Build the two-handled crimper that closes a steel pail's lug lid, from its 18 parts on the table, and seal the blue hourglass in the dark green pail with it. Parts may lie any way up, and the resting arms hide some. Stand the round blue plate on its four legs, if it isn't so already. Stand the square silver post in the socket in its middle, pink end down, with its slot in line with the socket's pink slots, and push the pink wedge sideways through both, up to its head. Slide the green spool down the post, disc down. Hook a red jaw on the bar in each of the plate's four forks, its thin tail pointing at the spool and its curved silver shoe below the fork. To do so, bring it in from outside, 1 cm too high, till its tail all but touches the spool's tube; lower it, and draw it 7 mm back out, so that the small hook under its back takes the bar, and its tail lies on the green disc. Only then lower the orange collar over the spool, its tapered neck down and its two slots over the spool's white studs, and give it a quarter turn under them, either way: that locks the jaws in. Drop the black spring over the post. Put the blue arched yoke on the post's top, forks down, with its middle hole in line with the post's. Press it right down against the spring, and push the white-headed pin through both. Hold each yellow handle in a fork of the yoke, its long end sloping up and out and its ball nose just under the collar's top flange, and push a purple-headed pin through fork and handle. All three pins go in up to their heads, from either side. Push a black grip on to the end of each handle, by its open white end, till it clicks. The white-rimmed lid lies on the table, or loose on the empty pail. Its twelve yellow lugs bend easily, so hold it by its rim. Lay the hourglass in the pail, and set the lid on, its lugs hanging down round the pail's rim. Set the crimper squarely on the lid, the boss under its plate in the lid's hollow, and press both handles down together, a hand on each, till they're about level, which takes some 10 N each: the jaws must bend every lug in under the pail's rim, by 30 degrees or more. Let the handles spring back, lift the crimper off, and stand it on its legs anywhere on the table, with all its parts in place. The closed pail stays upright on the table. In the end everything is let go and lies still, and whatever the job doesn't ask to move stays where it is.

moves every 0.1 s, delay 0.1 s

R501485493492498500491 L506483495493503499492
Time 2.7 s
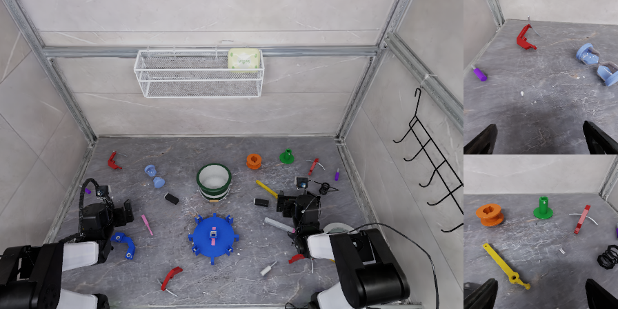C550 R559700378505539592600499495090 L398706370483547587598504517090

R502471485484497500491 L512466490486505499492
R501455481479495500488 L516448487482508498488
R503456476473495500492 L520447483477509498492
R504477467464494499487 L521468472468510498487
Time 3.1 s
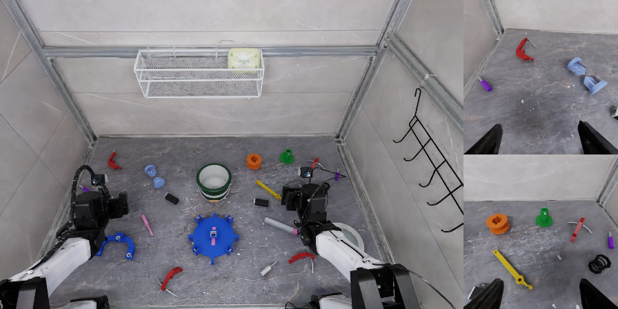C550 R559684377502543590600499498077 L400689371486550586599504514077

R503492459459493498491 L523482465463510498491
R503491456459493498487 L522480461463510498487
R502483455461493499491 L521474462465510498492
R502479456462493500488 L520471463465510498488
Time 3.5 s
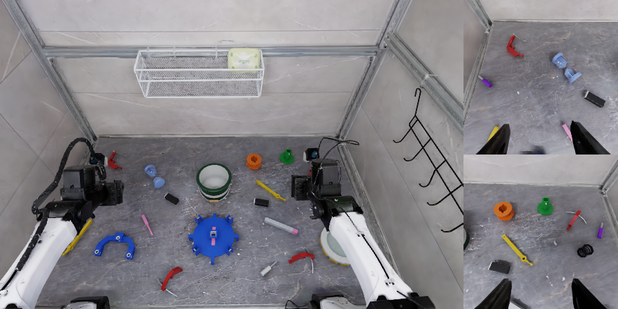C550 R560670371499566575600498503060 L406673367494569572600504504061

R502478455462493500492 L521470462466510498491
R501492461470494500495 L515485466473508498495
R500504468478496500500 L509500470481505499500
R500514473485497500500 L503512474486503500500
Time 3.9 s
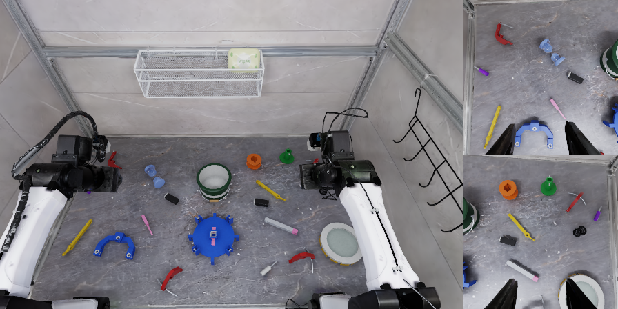C550 R561660365496583555600499508050 L411661363501584554600502495051

R500510484490498500500 L502508483491502500500
R500504492495499501500 L502504491495502500500
R500502496497499501500 L502501495497502500500
L502500498
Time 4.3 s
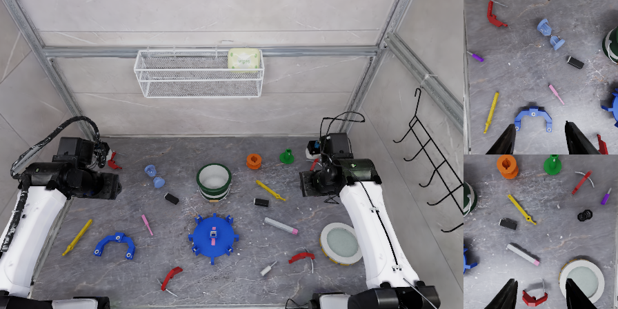C550 R561663360496588546599499510050 L412663358502589547600501494051

R500498500 L501498500
R500497501 L501497501
R500498501 L500496502
L500497502
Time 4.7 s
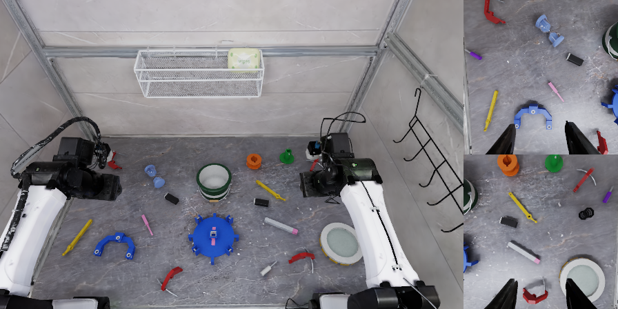C550 R561663359495589545599500511050 L412664357502589545600501492051

hold
hold
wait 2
L502510512499495499500
L504519523498490499500
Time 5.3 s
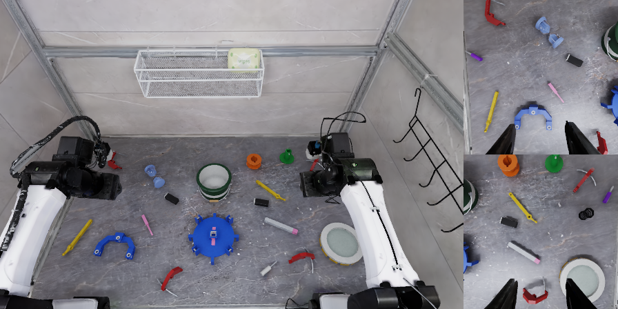C550 R561663359495589545599500511050 L412663357502589545600501492051

L505527534497486499500
L501519528499487499500
L499517529501485499500
L499515532502484499500
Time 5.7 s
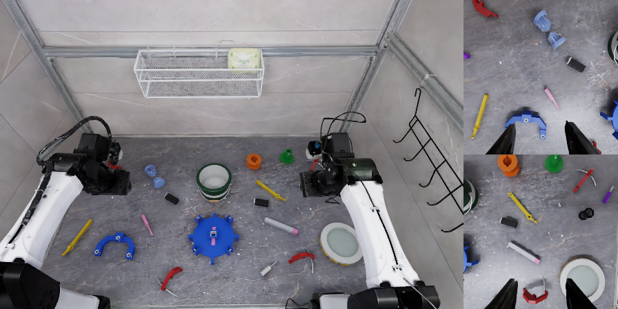C550 R561663359495589545599500511050 L415672364502592539600499498051

L501520538501482500500
L500516530501486500500
L499517529501485500500
L498515531502484500500
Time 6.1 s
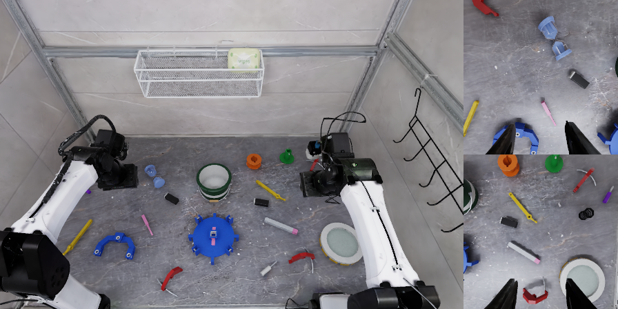C550 R561663359495589545599500511050 L416679373498593536599498511051

L500520538501482500500
L500517529501485501500
L499519527500485501500
L499518528500484500500
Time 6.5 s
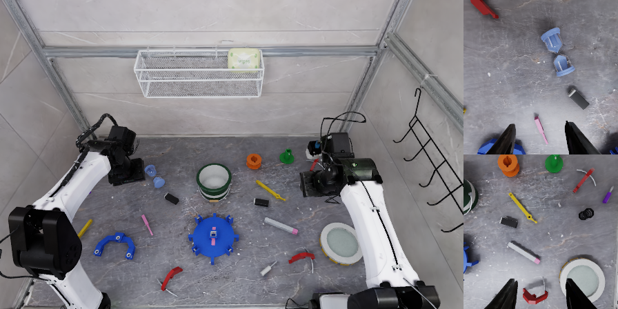C550 R561663360495589545599500511050 L418686382494594533597498523051

L500521536500482500500
L499520526499485501500
L499522524498485501500
L499521526498484501500
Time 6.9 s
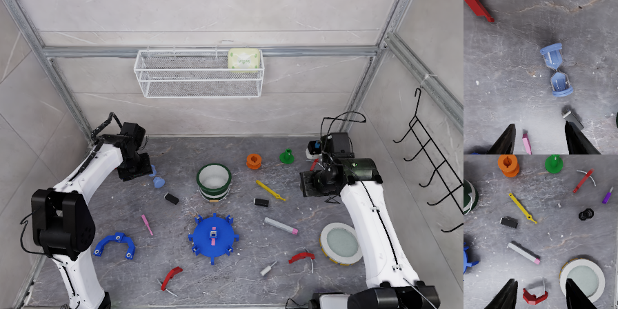C550 R561663360495589545599500511050 L419692392491595531594497535051

L499522530498483501500
L498522520497486501500
L497523511495487502500
L496518509495488502500
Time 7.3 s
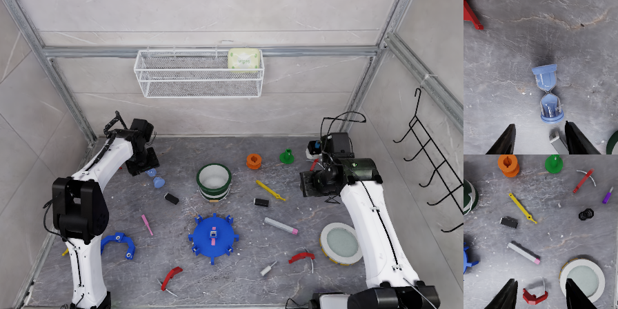C550 R561663360495589545599500511050 L421699402490595529589496545051

L496515511496489502500
L496516508496490502500
L495516503495491503500
L495514501496492503500
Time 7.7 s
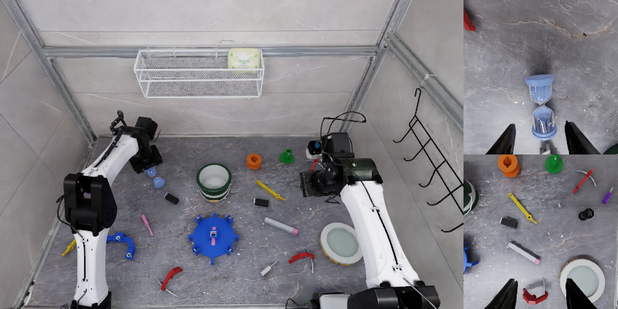C550 R561663360495589545599500511050 L422702407488596527585495552051

L495512500496493503500
L495512500496493503500
L495512501496494503500
L495513501496494503500
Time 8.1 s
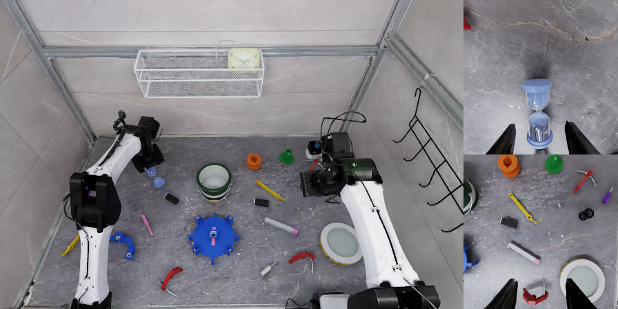C550 R561663360495589545599500511050 L422704409488596526583496556051

L495512497496495503500
L495510495496496503500
L494508494496496503500
L494507495497497504500
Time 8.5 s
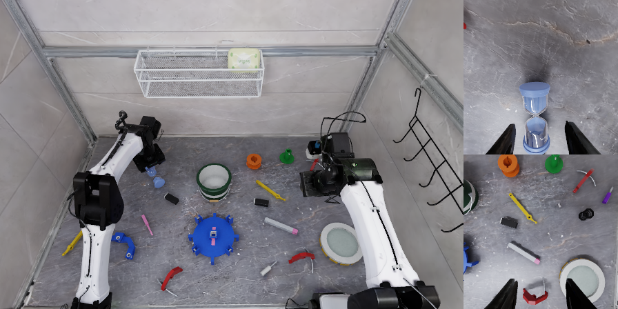C550 R561663360495589545599500511050 L422705410488596525582496558051

L494507496497497504500
L494508495497497504500
L495508495497498503500
L496505497498498502500
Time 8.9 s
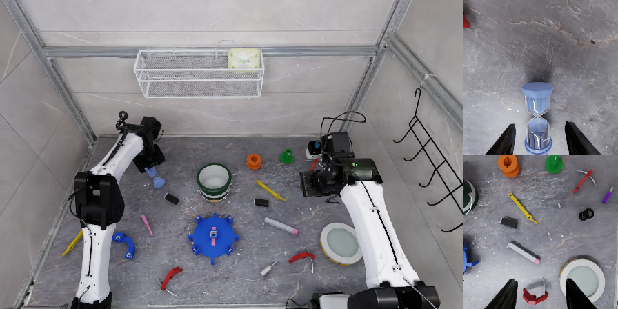C550 R561663360495589545599500511050 L421706410485596523581498559051

L498502498
L499502499
hold
hold
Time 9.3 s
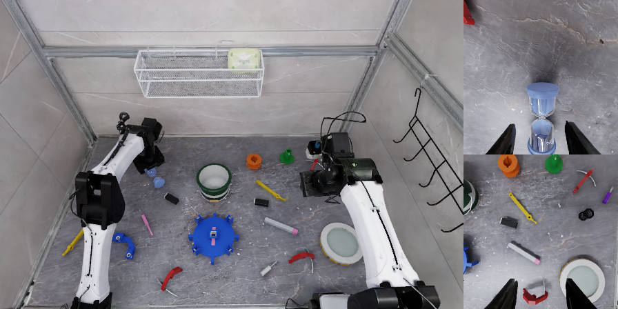C550 R561663360495589545599500511050 L421707409484596521580500560051

hold
L500506502
L499512503
L499517504
L498519504
L498518504
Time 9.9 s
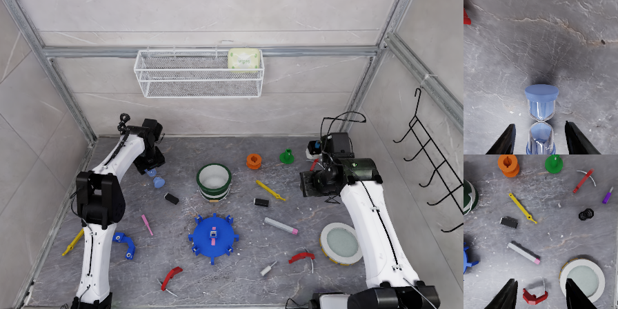C550 R561663360495589545599500511050 L421709409483596521580500560051

L498515504
L497513504
L497512503
L497513503
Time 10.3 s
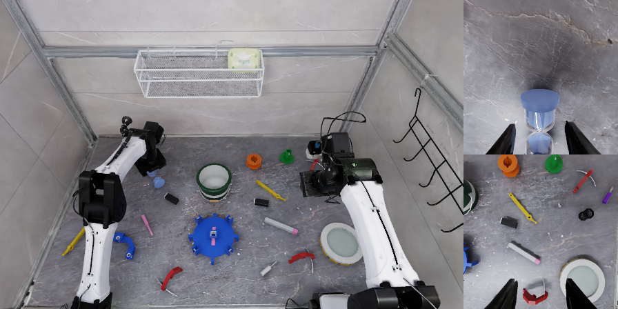C550 R561663360495589545599500511050 L421713410483596521580500560051

L497512502
L497509502
L497507501
L497505501
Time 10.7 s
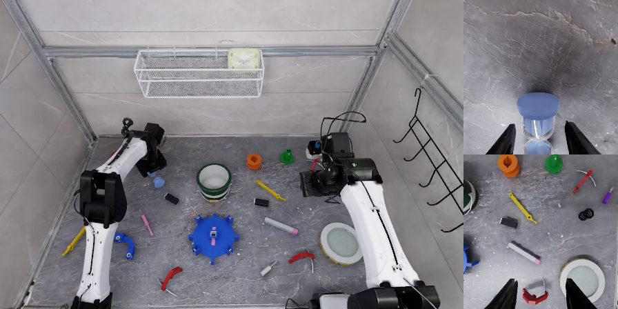C550 R561663360495589545599500511050 L421715411483596521580500560051

L497505500
L497505500
L497504500
L497501501
